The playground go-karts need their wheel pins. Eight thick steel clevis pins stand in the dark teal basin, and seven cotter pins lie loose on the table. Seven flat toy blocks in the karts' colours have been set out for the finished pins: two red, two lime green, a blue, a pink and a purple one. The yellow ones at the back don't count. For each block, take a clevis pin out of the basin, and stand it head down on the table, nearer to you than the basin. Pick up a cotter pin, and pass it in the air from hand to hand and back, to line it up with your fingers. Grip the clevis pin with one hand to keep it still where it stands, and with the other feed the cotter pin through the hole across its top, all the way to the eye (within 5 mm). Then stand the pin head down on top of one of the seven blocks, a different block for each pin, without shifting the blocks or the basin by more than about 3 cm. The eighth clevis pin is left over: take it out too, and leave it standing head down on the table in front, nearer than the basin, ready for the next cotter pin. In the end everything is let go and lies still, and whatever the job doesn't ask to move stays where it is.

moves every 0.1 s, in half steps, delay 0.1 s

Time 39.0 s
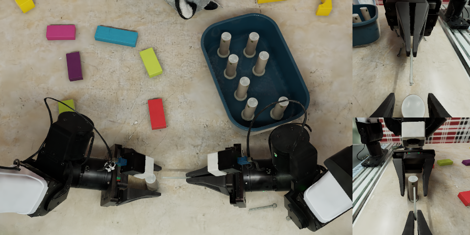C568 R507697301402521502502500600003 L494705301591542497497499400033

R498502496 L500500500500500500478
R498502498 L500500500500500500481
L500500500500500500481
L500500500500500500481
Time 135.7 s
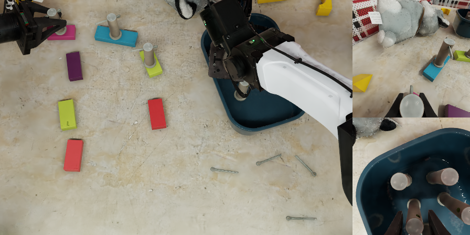C568 R532699361505588547600500490032 L443700386580541543548498412020

L500504502
hold
hold
hold
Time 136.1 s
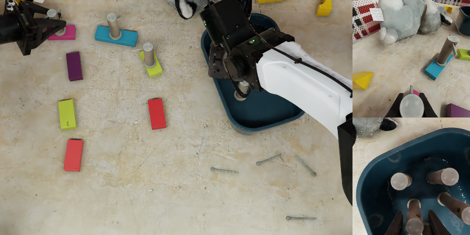C568 R532699361505588547600500491032 L442701387579542544549499413020

hold
R500498500498500500468 L500500500500500500519
R500498500498500500468 L500500500500500500519
R500498500498500498481 L500500500500500500517
R500498500500500498481
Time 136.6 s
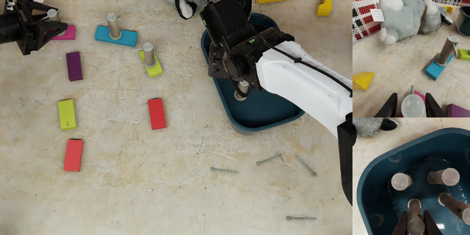C568 R532699361504588547600500491020 L442701387579542545549499413037

R500498500500500500481
hold
R505492492496500498490 L499494488494502501500
R509486483492500495490 L496488478490502499500
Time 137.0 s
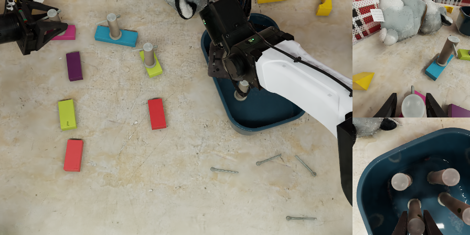C568 R532699361505588546600500491020 L442701387579542545549499413037

R508460481492496495490 L486454475490502499500
R507434483492494495490 L476418476
R498394494500486500490 L469378470502500498500
R492362501504478504490 L467350467508498495500
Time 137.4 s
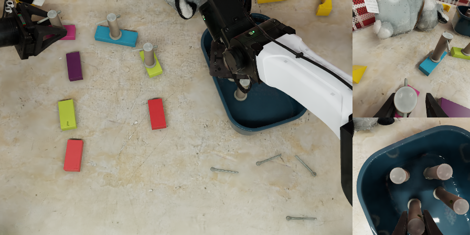C568 R532696359507591542600496493020 L441700383579545541549492413037

R486354495508466505490 L488368431501496488500
R481356488513456507490 L510402399489496483500
R466392457510442505490 L529444369474496476500
R452428430506432503490 L533462369466496473500
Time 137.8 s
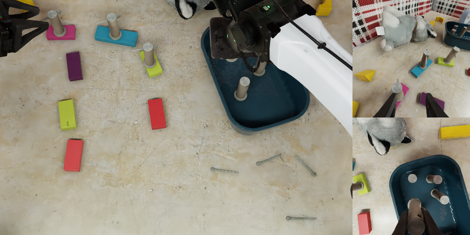C568 R529678360498589545600499508020 L439683373579543544552491415037

R442458409502420502490 L529464373465494471500
R433480393500410500490 L528460377465492471500
R429486392502404502490 L528458377465490469500
R429482398504402506490 L530458379463490469500
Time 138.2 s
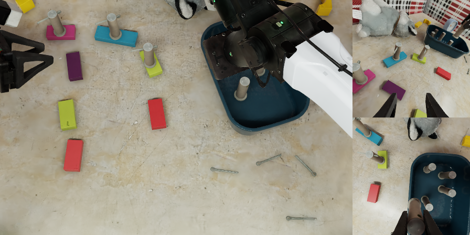C568 R523673348483590540590498543020 L443681353582541539553469421037

R430478406507400507490 L530460377463490469500
R428478408509398509490 L530464375461490469500
R430490406509398509490 L531466371465492471500
R433502401507398509490 L531468369468492473500
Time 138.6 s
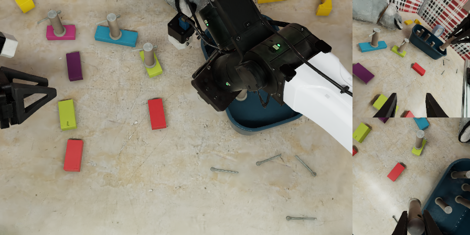C568 R513674336466590528561499579020 L448677334585538537553450431037

R437512401505400510490 L528470381474494476500
R440518403503400510490 L525472394480494480500
R439526401503404510490 L520476422487496485500
R439536399501406508490 L515482443491498487500
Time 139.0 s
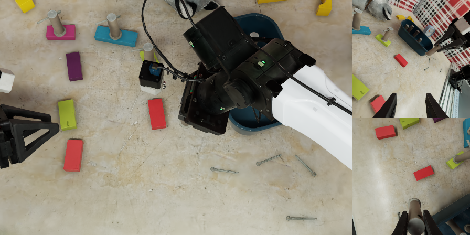C568 R505676324456589511519497598020 L451674317586535537551440438037

R435550397499414506490 L509486467493500491500
R429552398499418506490 L506490479493500491500
R438562407497434506490 L505492486495500492500
R445568418497446506490 L505490488497500492500
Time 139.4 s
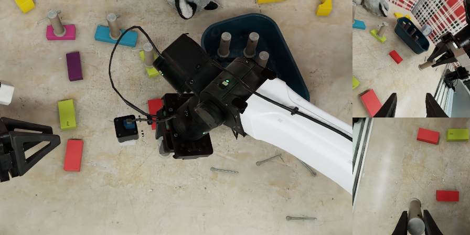C568 R495684310456589493477496597020 L452673313586535537551437441037

R467568441495466506490 L505490490499500494500
R481566459492480505490 L505490490499500494500
R490548473495488506490 L503492492
R490534481495492506490 L501494494
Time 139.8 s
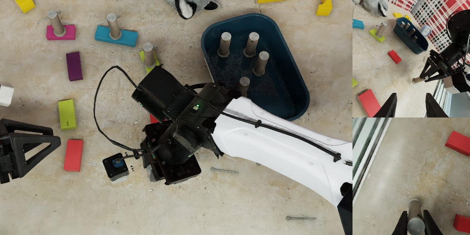C568 R491695303459590484461498592020 L453672312587534537550437441037

R490522481495494508490 L502498496
R492520481493496507490
R496516478492496505490
R496510478492496505490
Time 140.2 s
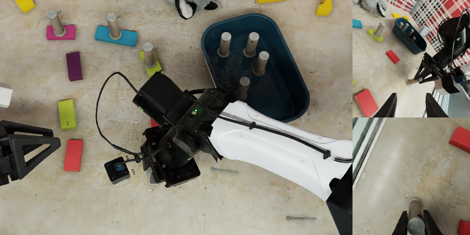C568 R491699303459590485460497592020 L453672311587532537549435441037

R496506478492496505490
R496504478492496505490
R496504478492496505490
R498504476492496503490
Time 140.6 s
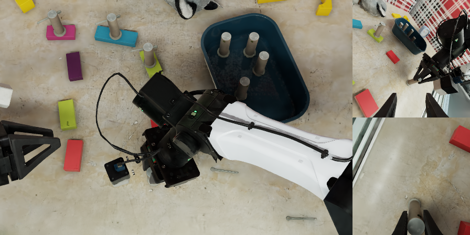C568 R490700303458590485460497592020 L453672311587532537549435441037

R498502480492496503490
R497498486494496502490
R499498492
R500500496
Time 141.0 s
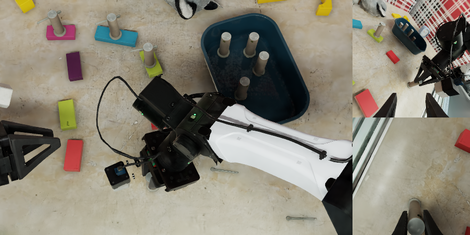C568 R490700301457588481459499591020 L453672311587532537549435441037

hold
hold
hold
R502502500500500500514 L498500502500500500477
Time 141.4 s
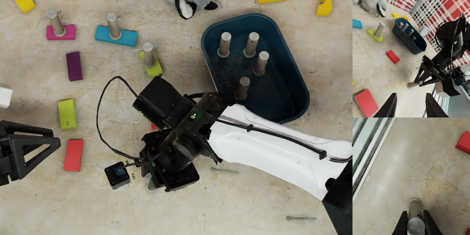C568 R490700300457588481458499591020 L453672311587532537549435441037

R502500500500500500513 L498500502500500500477
R502502500500502498512 L500500502500500500487
R504502500
R504502500
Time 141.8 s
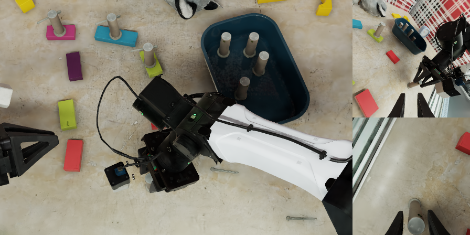C568 R490700300457588480458500591031 L453672311587532537549435441015

R504502500
R510490497500502496500
R515480493497502492500
R516458499499504492500
R515438507503508494500
R532434525507522487500
R559442535510534481500
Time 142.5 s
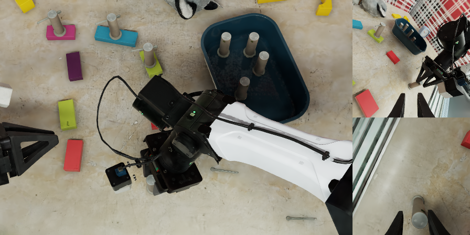C568 R492697299460589479459504591031 L453672311587532537549436441015

R590470541511550469500
R612496545513564459500
R620518542512570455500
R620530540514570453500
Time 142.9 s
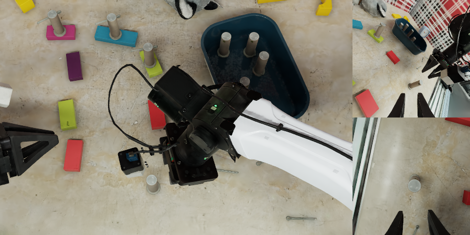C568 R502693303468594490479504598031 L453672311587532537549435441015

R605536537513558461500
R595542534513548469500
R575536528510532479500
R554528524511522487500
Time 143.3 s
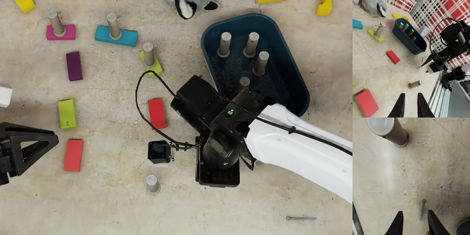C568 R518702304488599496506505600031 L453672311587532537549435441015

R524506526512512495500
R510496523512508499500
R504490524512506501500
R506488520510506501500
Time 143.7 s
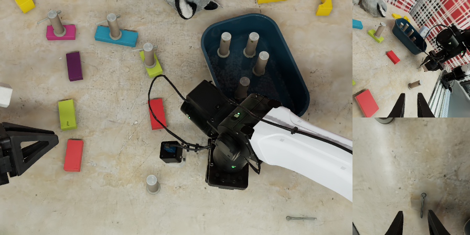C568 R523705305491600497511504599031 L453672311587532537549435441015

R505490518508504499500
R507488517508504499500
R505490516508504499500
R503490512506502501500
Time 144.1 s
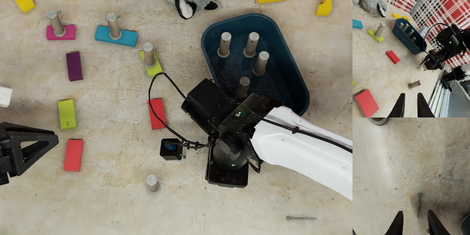C568 R523705307491600500512501599031 L453672311587532537549435441015

R501494506
hold
hold
hold
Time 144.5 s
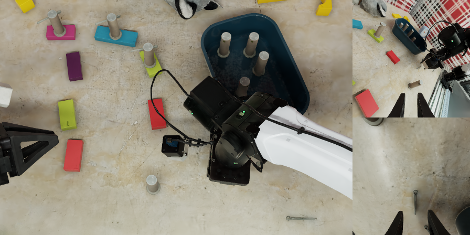C568 R523704308491600502513499599031 L453672311587532537549435441015

hold
R494512504500500502489
R491524511502502504489
R493540509502502502493
R498554502498502498500
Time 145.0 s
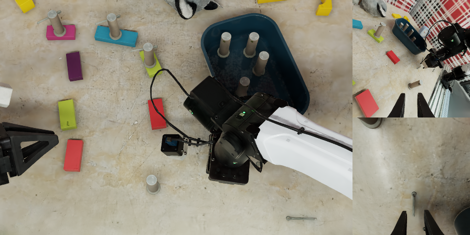C568 R523704309490599503514498599022 L453672311587532537549435441015

R502552498496502496500
R504542498496502496500
R500526498
R500518500
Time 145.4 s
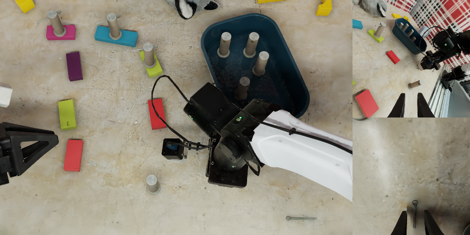C568 R523710308490599503514499599021 L453672311587532537549435441015

R500516498
R502518496
R504518496496502496500
R504518496496502496500
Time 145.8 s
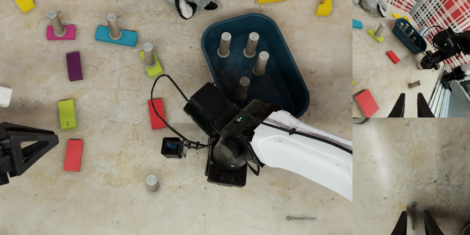C568 R523710309489599504514498599021 L453672311587532537549435441015

R504514496496500496500
R502508498
hold
hold
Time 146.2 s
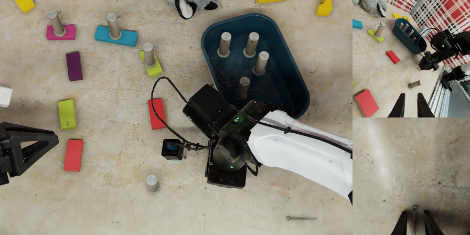C568 R523712308491600502515499599021 L453672311587532537549435441015

hold
R500500500500500500479
R500500500500500500479
R500500500500500500493
hold
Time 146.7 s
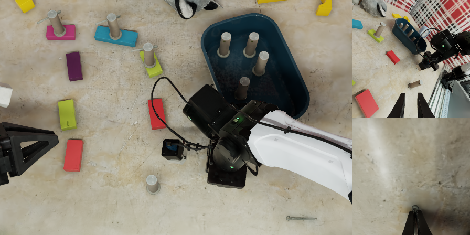C568 R523712308491600502515500599003 L453672311587532537549435441015

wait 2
R506490496498504496498
R509478493496510494498
R504452502502528500498
R497428514510544505498
R490410519521568514498
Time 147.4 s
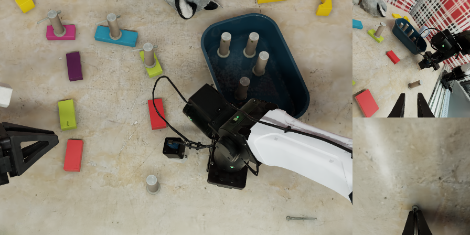C568 R524711308493600501522500598003 L453672311587532537549435441015

R486400519528588522498
R483408515529602532498
R483422511525608536498
R485436509520612544498
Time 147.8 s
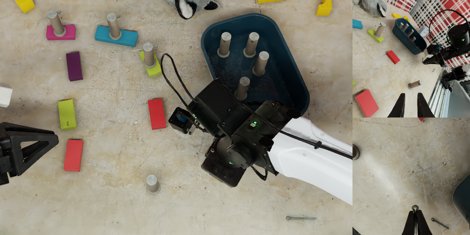C568 R523698310487598517558494581003 L453672311587532537549435441015

R477438518518616553498
R470436521517616563498 L503500512498494500500
R464432525518616571498 L506500522496488500500
R458432528515614579498 L529504516498482504500
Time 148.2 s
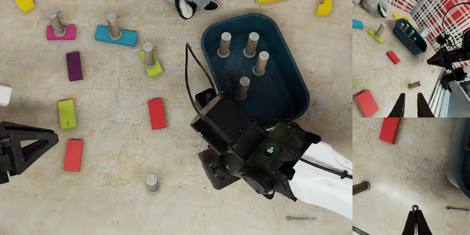C568 R521692310481593532592506540003 L453671312587532538549435442015

R456432528513612585498 L551510506500478504500
R452430530508608592498 L583510489504478502500
R452430530506606598498 L601502489510476497500
R450428526502598598498 L621496480511482489500
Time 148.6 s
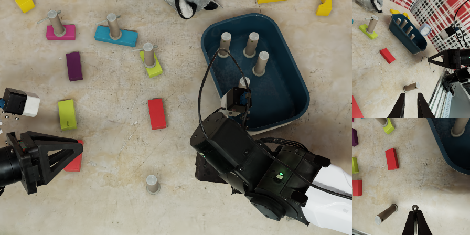C568 R516687311471584547592537490003 L465675307586535537551437442015

R448430522500592598498 L629488477511486483500
R447436512499574586498 L612492495505486486500
R450444502500560574498 L593500512501484490500
R455452496502540552498 L556500539501478494500
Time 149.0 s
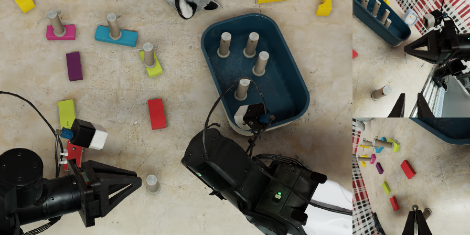C568 R509683311463573558562566456003 L488678295590534528544436437015

R459460491505524536498 L534492547505478494500
R474466500506516524498 L516470543511482489500
R483470507507510515498 L511456535515486487500
R489468511509508513498 L506458526515490487500
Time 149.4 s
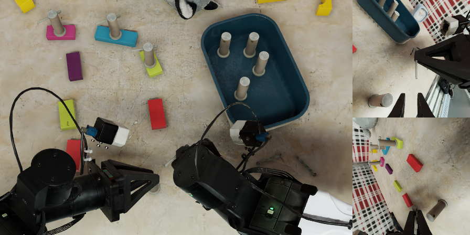C568 R505682309460569561547572449003 L493684298586539532550435443015

R489468511509506511498 L506464522513492489500
R489470511511504509498 L503468518511494491500
R489470509511504509498 L503472516509494491500
R491472507509502507498 L503476512507496493500
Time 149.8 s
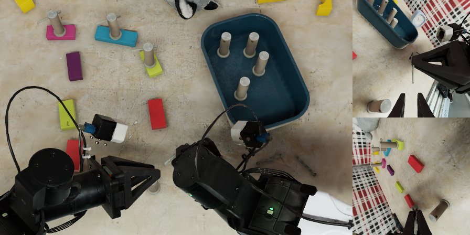C568 R504681309460568562544573448003 L493682300587536534549435442015

R492478505506502505498 L503480510506496496500
R494482504504500506498 L501488506
R496484502 L500494502
R498488502
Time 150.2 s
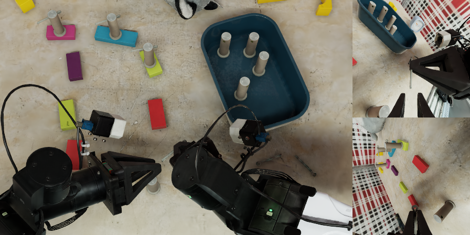C568 R503679310460565564542576450003 L494679301587533537549435442015

R500492500
R500496500
hold
L500504498
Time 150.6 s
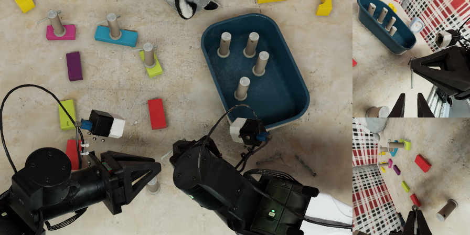C568 R503678310459564565541577451003 L494679301587532537549436441015

L500504498
L500504498
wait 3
L504498504500500500500
L511492509502500498500
L521494516
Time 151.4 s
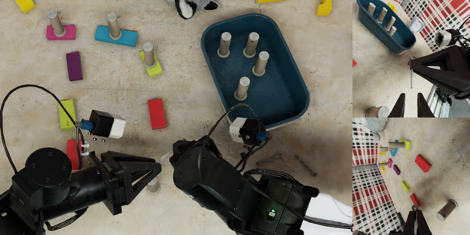C568 R503678310458564565541577451003 L494679301587532537549436441015

L530496524500500500500
L528496522
L522492520
L513490513
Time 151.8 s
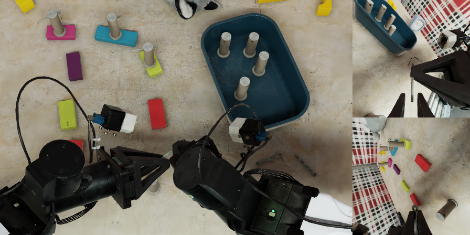C568 R503678310458564565541577451003 L497680303587534536550435442015

L507492509
L504492506
L504494506
L504494506
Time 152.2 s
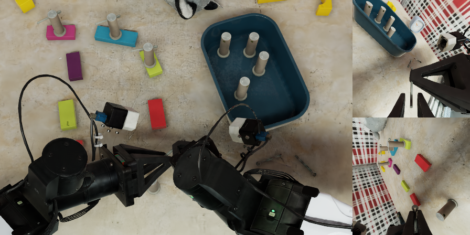C568 R503678310458564564541577451003 L498679304587534536549436442015

L504494506
L502496504
L502496502
hold
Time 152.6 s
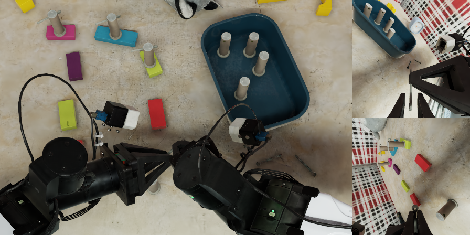C568 R503678310458564564541577451003 L499679305587533537549436441015

hold
L500502500500500500485
L500500500500500500485
L500500500500500500495
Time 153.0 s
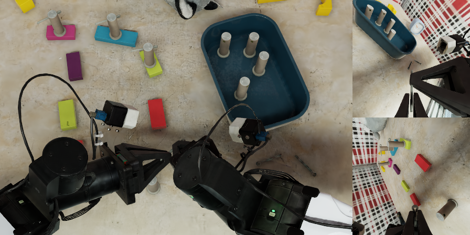C568 R503678310458564565541577451003 L499679305587533538550436442004

hold
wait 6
R500500500500500500514
R500502500500500500514
R500502500500500500511
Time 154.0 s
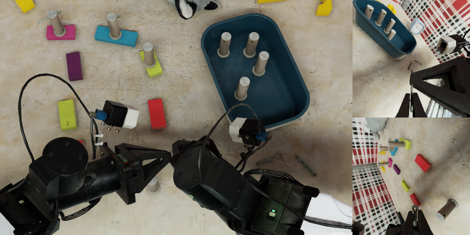C568 R503678310458564565541577451010 L499679305587533538550436442003

hold
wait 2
R509500491498494494500
R519498482497486488500
R530490473501464484500
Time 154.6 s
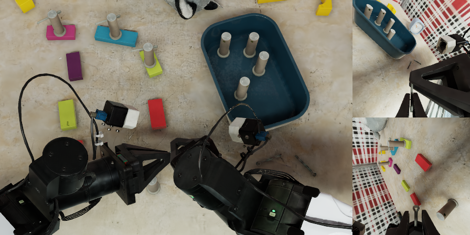C568 R503677309457564564542577451015 L499679305587533537549436441003

R538486469506446479500
R542496474516424473500 L500506496506508505498
R538514475523406466500 L501510490513516511498
R528528476535392467500 L503516490526530520498
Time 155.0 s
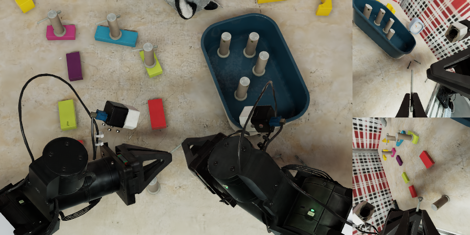C568 R508672308446562557555577467015 L499678305587532536548437440003

R518530472546384470500 L505522490532538525498
R509524469559380481500 L503530494543548531498
R502508472572378492500 L503536492551556534498
R500500476585380503500 L503540494557562529498
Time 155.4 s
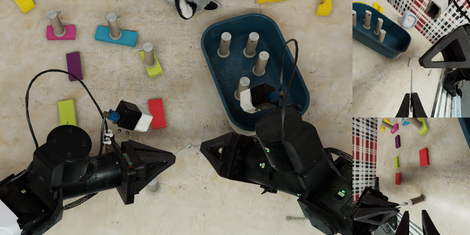C568 R515677308433562540571569511015 L500679305590536526542453422003

R498492478595382512500 L504540496558568527498
R498492482608390519500 L502540498554564520498
R501494486616396524500 L502536498551562514498
R501500488619410528500 L501534494541552507498
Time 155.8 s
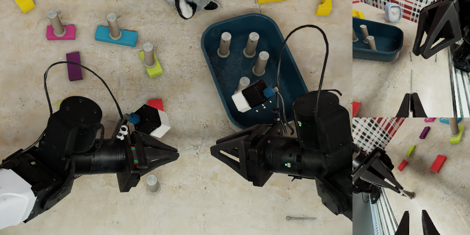C568 R519679309416548525550554568015 L502683308590541511521481404003

R499504494619420530500 L499532492531544505498
R489514489601436530500 L497526490520532502498
R481520486583448527500 L495520490512522501498
R472514480556462521500 L493516489504514502498
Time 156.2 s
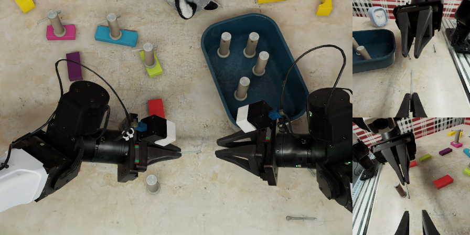C568 R520684310405530512518518597015 L503686309591541501502499400003

R472508478535472515500 L493514491498508502498
R478496482521482512500 L493514493494506502498
R486496481511486507500 L493514493492504503498
R495502484502490506500 L493516493492502503498
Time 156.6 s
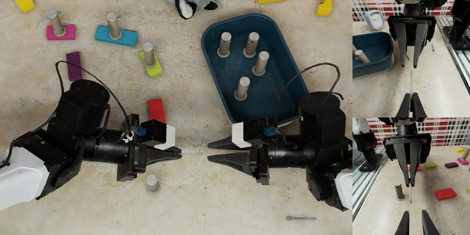C568 R516686310403522507507499600015 L503686309591541499498503400003

R497504484498492502500 L493514493492502503498
R499506484494494502500 L496510494494500502498
R499508484494494502500 L496508494
R499508486494494501500 L498504496
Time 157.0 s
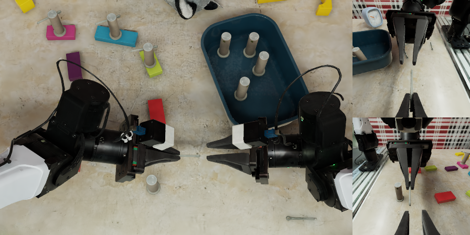C568 R516685309402521506505497600015 L502687308591542497497500400003

R499508488494496501500 L498504498
R499504492
R500504496
hold
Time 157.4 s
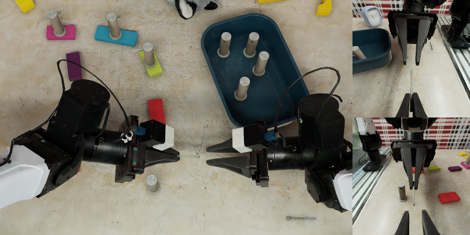C568 R516686308402520503503498600015 L502687308591542497497500400003

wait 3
R494498504
R491496509500504500500
R480496506
R473496508502504500500
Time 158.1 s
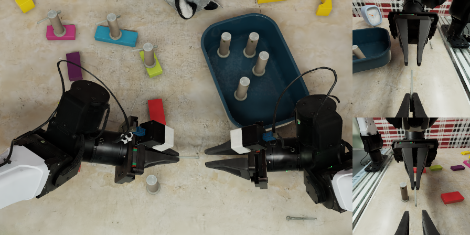C568 R515686307402520502502500600015 L502688308591542497497499400003

R475498508
R481498512504504500500
R489494515506506499500
R493492515506504499500 L504496502
